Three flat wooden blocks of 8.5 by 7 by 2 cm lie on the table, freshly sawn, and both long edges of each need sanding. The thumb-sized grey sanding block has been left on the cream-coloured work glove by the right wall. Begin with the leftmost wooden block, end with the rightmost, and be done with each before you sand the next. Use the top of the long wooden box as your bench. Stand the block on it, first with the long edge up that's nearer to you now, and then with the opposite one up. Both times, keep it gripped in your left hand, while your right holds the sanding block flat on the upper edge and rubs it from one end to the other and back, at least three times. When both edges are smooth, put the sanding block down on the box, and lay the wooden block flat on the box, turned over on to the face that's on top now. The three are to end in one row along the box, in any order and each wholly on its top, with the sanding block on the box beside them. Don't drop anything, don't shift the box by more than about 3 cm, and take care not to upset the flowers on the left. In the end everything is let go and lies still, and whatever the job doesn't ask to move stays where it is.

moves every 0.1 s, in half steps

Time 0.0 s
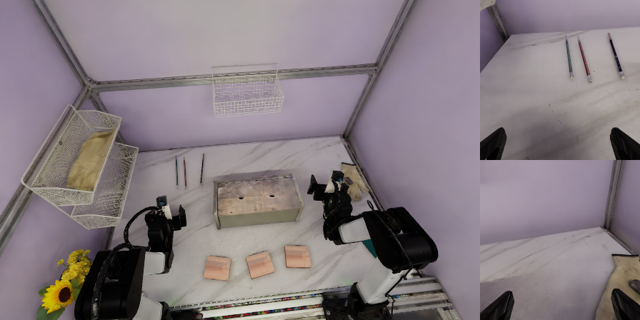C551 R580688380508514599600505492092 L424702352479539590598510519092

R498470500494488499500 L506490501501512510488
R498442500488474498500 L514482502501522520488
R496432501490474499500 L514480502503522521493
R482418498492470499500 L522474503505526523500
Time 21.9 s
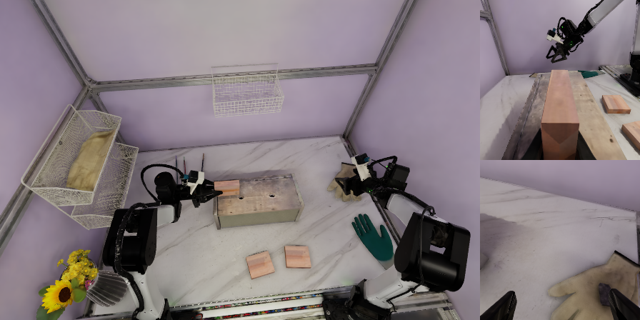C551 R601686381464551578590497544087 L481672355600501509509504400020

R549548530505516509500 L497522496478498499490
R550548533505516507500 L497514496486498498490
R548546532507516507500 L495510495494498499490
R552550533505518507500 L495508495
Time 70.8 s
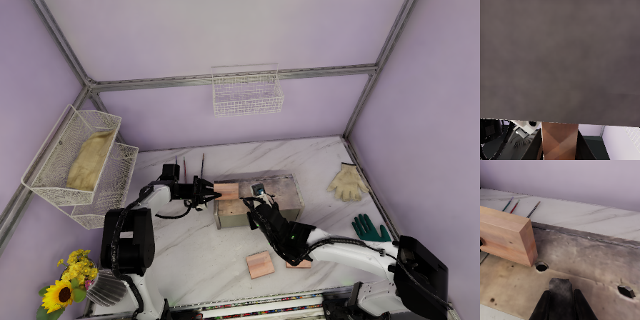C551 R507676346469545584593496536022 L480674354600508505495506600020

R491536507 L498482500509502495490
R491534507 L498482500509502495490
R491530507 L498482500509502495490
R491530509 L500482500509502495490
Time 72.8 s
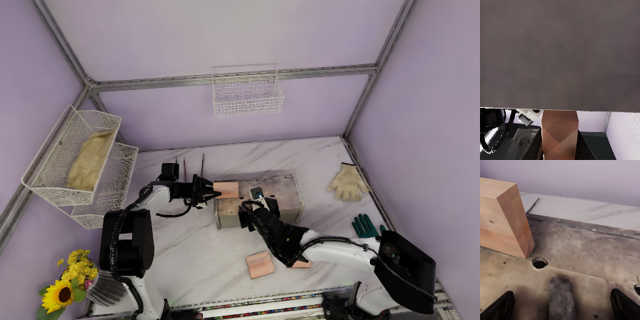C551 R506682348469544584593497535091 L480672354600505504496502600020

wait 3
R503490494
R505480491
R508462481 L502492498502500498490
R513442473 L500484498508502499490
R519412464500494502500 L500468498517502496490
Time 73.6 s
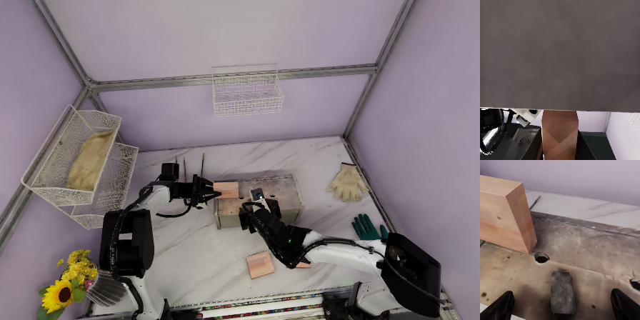C551 R507680345469546583593496537091 L480672354600505504496503600020

R523394465500490502500 L500450500527502495490
R524396473498478500500 L500430500537502495490
R519412476496464498500 L500412498547502492490
R518440482493452493500 L500426498583504494490
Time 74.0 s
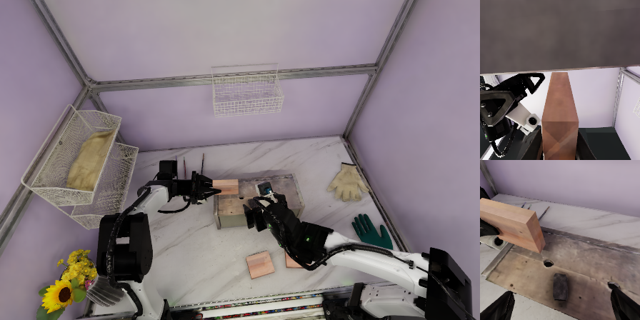C551 R511666342460545580589500545091 L480666355600505505496489599020

R518456486493446489500 L502446498617506497490
R508458483493442489500 L502466496647508499490
R501452478495438491500 L500476498665508501490
R499446476497436494500 L500472500679508501490
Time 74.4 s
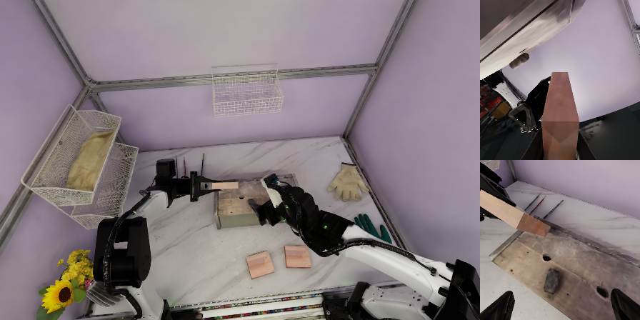C551 R515663343446551567578499563091 L480664354600503505498438578020

R501444474497436496500 L500466498687508504490
R502444470497434496500 L509466491645510500490
R502444466499434496500 L518468486603510501490
R503448464499432494500 L533468476569512499490
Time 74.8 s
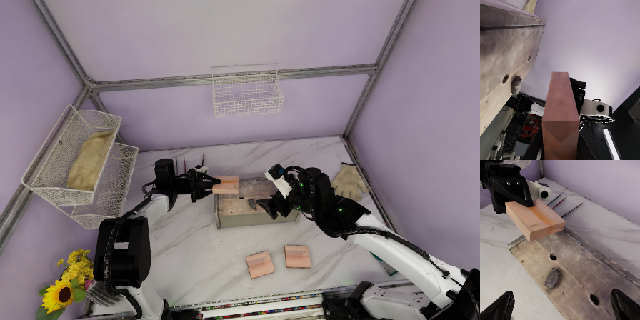C551 R517655343432552552560499580091 L480664354600502504501406533020

R503458464497432494500 L549472466551516498490
R503468464495434491500 L564474456545520498490
R503474462495438493500 L566474458541518497490
R501478460495448495500 L553474466539514497490
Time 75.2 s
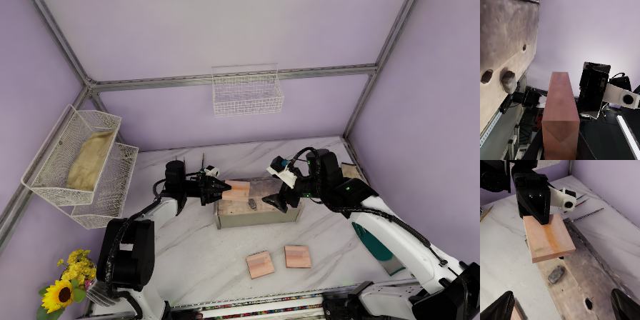C551 R518650343424556533538498593091 L490663347600502494503403522020

R491490461494458497500 L543474475534510498490
R484500466496468498500 L536474482533506498490
R481504473496476499500 L534476486531504498490
R484500480498482500500 L532478488531502498490
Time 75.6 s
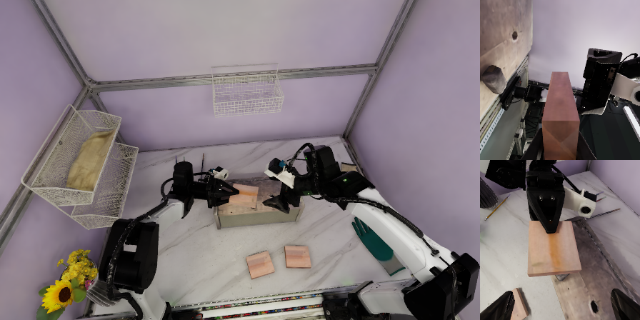C551 R517653342422558522527499596091 L496662343599502487504402517020

R484492482500484502500 L525480493529500498490
R484488484502486502500 L521482497527498497490
R484486484501486504500 L518482500527496497490
R484486486499488504500 L520482501527496497490
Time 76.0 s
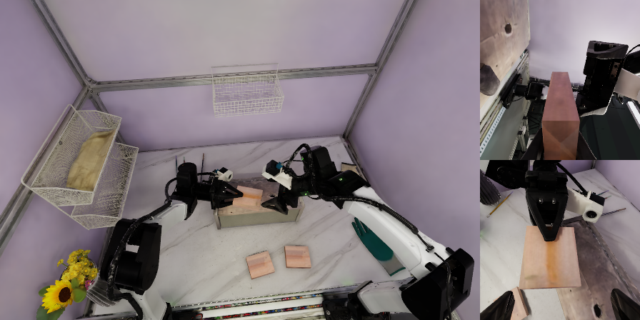C551 R516654341422559519524500597091 L499662341599501483504401514020

R483486488499488504500 L520482501525496497490
R485484488501488504500 L518482504525496497490
R487480488501488504500 L513484508522494499490
R490478487503490504500 L509484511520492499490
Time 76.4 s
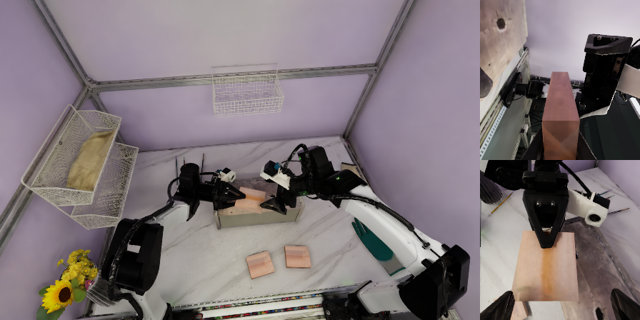C551 R515655341421559518522500598091 L501662339598501481504401512020

R492478487501490504500 L506484513520490499490
R494480487501492504500 L506482513520490499490
R494480487501492504500 L506482515520490499490
R496484487499494504500 L506482515520490499490
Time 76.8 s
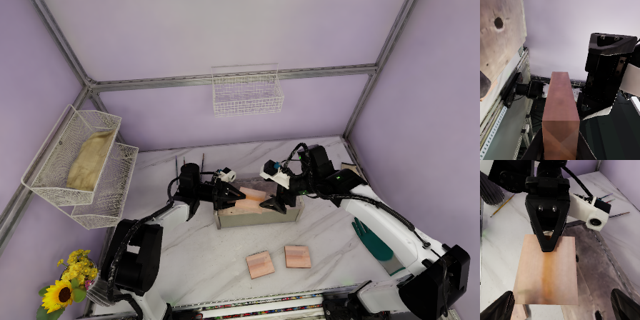C551 R514653341420558517520499598091 L501661339598501481503400509020

R497490490 L506488515516490500490
R499496492 L504492515510492499490
R501496496 L502494512506494501490
L501496510
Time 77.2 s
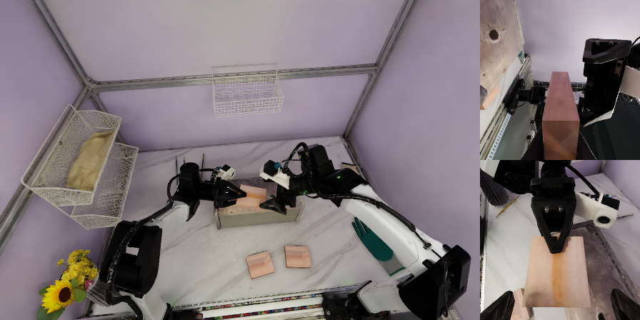C551 R514653340420558515518500598091 L502660341599502485503400503020

L501498506
hold
L498504498
L498504498
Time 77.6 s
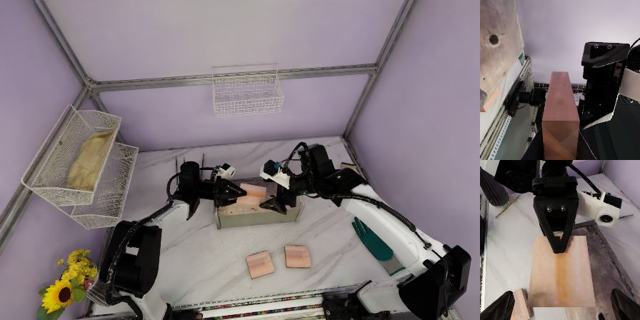C551 R514652340420558515518500598091 L502660341599503486503400502020

hold
hold
hold
hold
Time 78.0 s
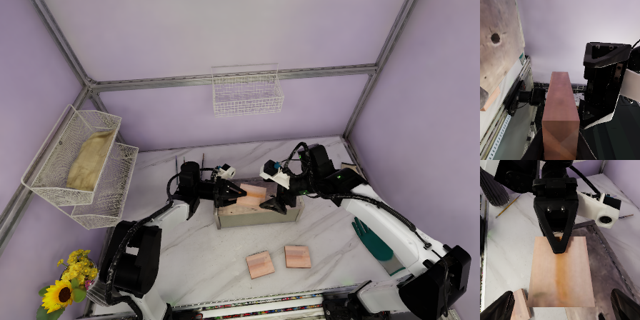C551 R514652340420558515518500598091 L502660341599503486503400504020

hold
R494504501
R488510500
R478518501
R471524506
R474532511
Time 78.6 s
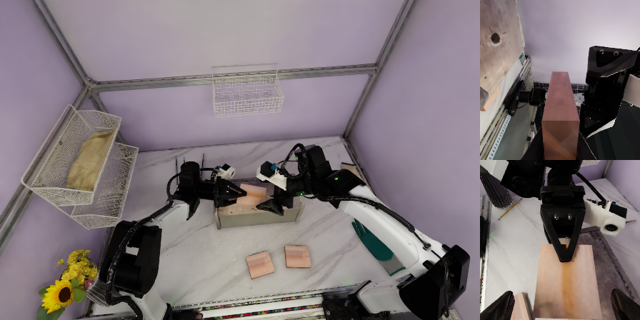C551 R510652338418556514516498599091 L502660341599503486503400504020

R478540515498506498500
R482542516496508498500
R482538516496508498500
R482534516496508498500
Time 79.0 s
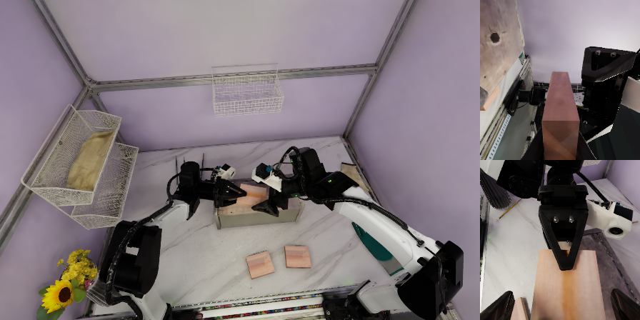C551 R507654339418556514516499599091 L502660341599503485503400504020

R484534516499506496500
R484538516497506496500
R488536515497506496500
R493532511497506496500
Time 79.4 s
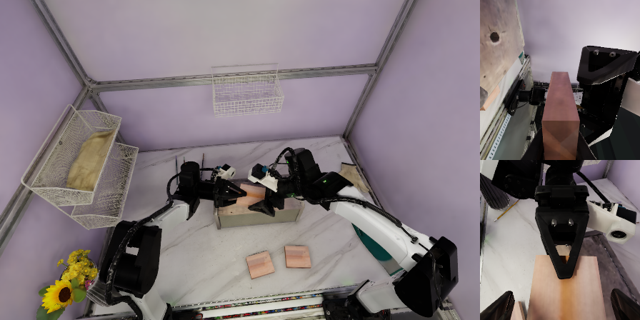C551 R505655340418556514516498599091 L502660341599503485503400504020

R499528510496506498500
R499526510496506498500
R501526508496506498500
R501526508497506496500
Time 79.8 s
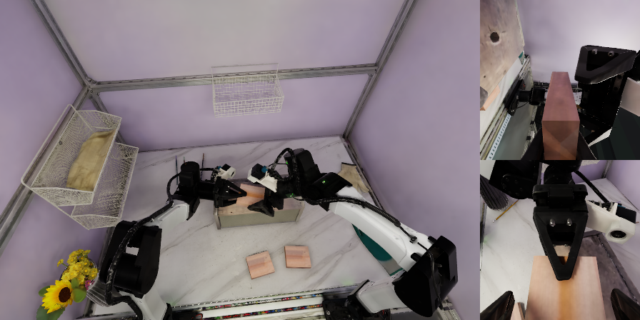C551 R505656340418556515517499598091 L502660341599503485503400504020

R501522508497504496500
R499514506
R499508504
hold
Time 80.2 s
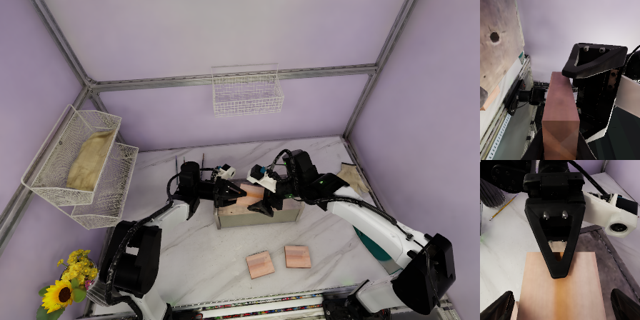C551 R505659341420557516519500598091 L502660341599503485503400504020

hold
hold
R500500498500500500460
R500500498500500500460
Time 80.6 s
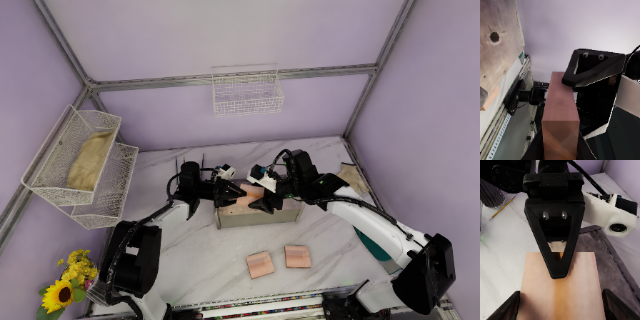C551 R505659341420557516519500598073 L502660341599503485503400503020

R500500498500500500460
R500500500500500500460
R500500500500500500460
R500500500500500500460
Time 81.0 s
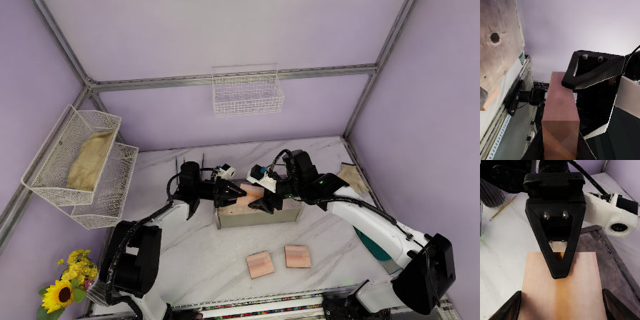C551 R505659341420557515519500598072 L502660341599503485503400503020

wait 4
L500500500500500500540
L500498500500500500540
L500500500500500500534
R498494500
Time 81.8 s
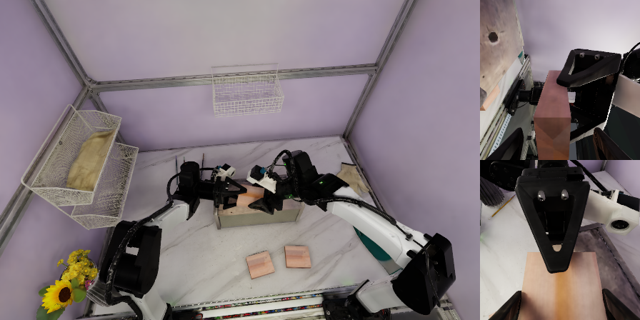C551 R505660341420558516519500598072 L502660341599502485503400503061

R498494500
R498494500
R498494500
R498494500
R505496507 L493500507498496500500
R514498514502496502490 L484500512498492500500
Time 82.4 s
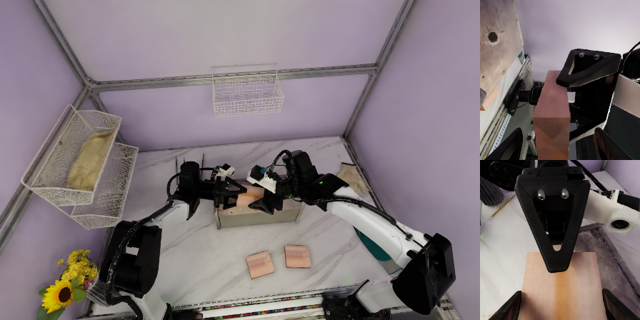C551 R505660341420558516519500598072 L502660341599502485503400502061

R529502528502490502490 L467500520498488500500
R542506538502486500490 L452504528498482500500
R553506547502480500490 L437506536496476499500
R557504545502474500490 L430504540496474498500
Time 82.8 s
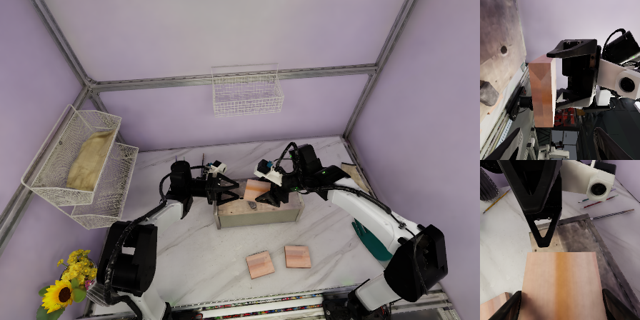C551 R512662349421559514517500599072 L494659346600502494502400502061

R543498526502474502490 L448504530496478498500
R544502520502472502490 L445502533498478498500
R544504516499470504490 L441506539496476498500
R544502520499472504490 L436510542494474497500
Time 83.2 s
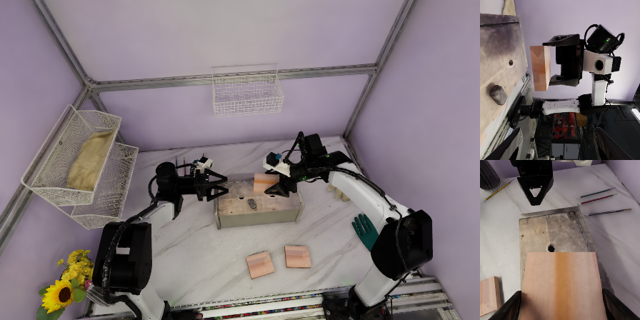C551 R519664358420560508508499600072 L485656351600500504500400500061

R555508527498472504490 L454516532492480499500
R559510524496470503490 L479524520490488499500
R549504514496472503490 L497528512488494498500
R546520504493476505490 L501528510488496498500
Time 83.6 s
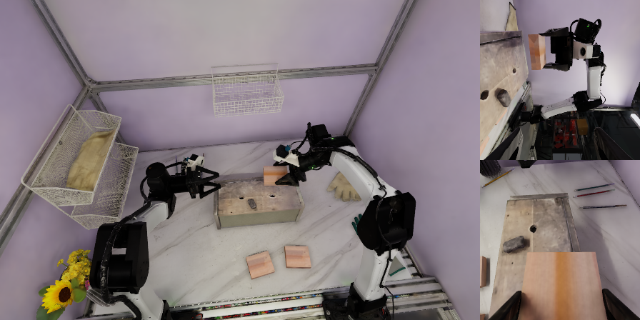C551 R529667367421561502500497600072 L480655353600500509500400498061

R537530491493478505490 L501530510488494498500
R528526487493482507490 L501532510488494500500
R518528486493486507490 L501528508488496500500
R510524483495490507490 L501518506492498499500
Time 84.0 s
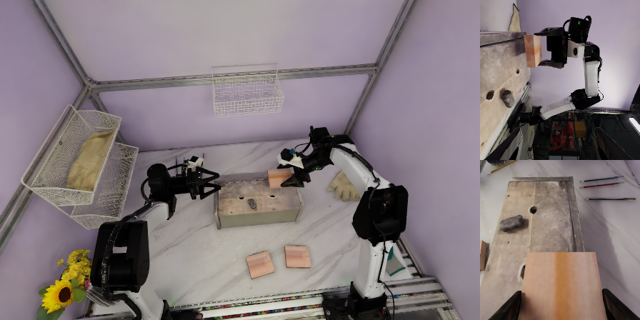C551 R533673368421562496493497600072 L480658354599500511500400502061

R506522483495492509490 L501512504
R506526483493496509490 L502506500
R506520485491496509490 L500496498
R503514488493498507490 L501490496
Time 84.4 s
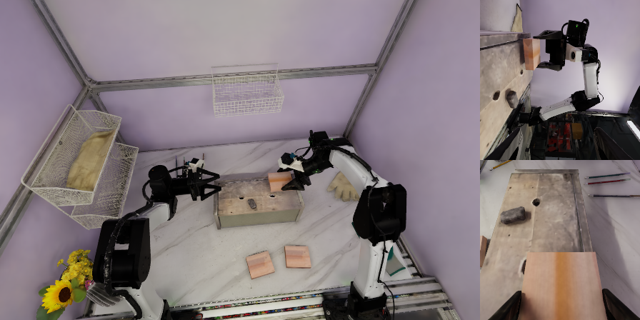C551 R534677367421562494491497600072 L480660354599500512499400505061

R503512490493498507490 L500492498
R503516488493498507490 L500492498
R504520486491498507490 L500494498
R504522486491498507490 L500496498
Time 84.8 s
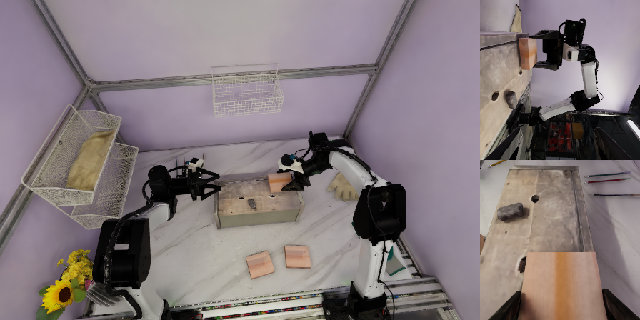C551 R534679367421561495491497600072 L480659354599500512499400505061

R504516486491498507490 L500496498
R503512488491498507490 L500496498
R503508488491498507490 L500496498
R504508486491500507490 L500496498
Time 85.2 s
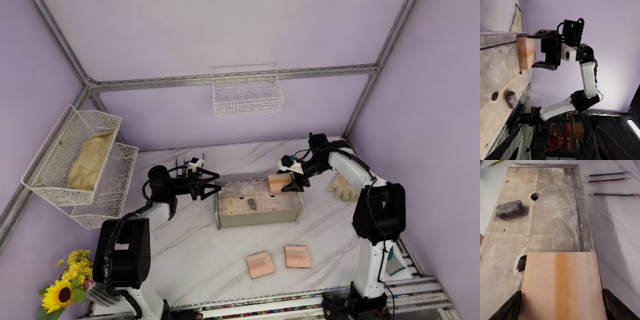C551 R534680367421561495490496599072 L480659354599500512499400504061

R504508486491500507490
R504506486491500507490
R503506488492498503490
R503506488492498501490
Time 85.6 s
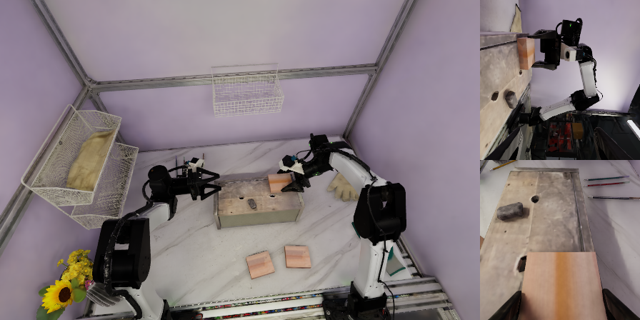C551 R534680367419558494490496599072 L480659354599500512499400504061

R503506490492500499490
R503506490492500499490
R503506490492500499490
R501506492494500497490
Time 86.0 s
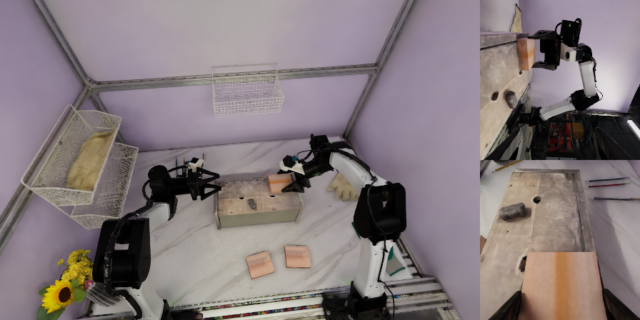C551 R534680367419558494490496599072 L480659354599500512499400504061

R501506494494500497490
R501506494494500497490
R501506494494500497490
R501506494494500497490
R501506494
R503506494
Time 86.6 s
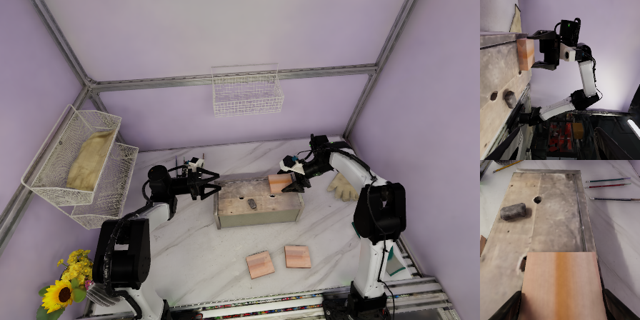C551 R534680367418558493489497599072 L480659354599500512499400504061

R502506496
R502506496
R502506496
R502506496
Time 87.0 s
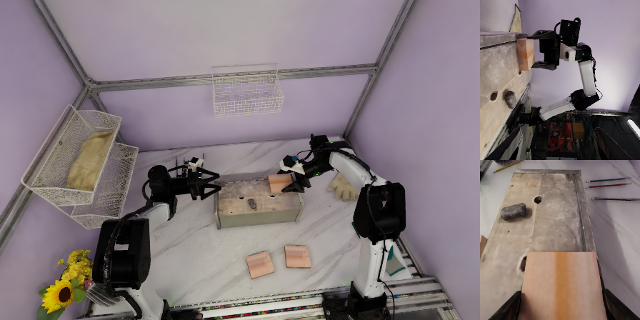C551 R534680367419558493489497599072 L480659354599500512499400504061

R502506496
R502506496496502498521 L500500500500500502519
R502506496496502498521 L500500500500500500519
R502506496496502498519 L500500500502500500510
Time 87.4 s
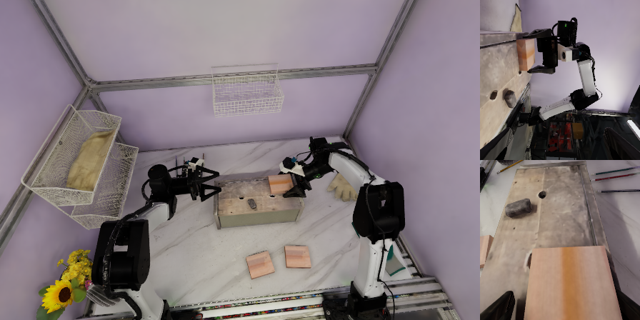C551 R535682364420559489490505599091 L480659354599500512500400504080

R496488514512500503500
R498488516514500502500
R496488516514500502500
R496476516514500502500 L500504502546500506500
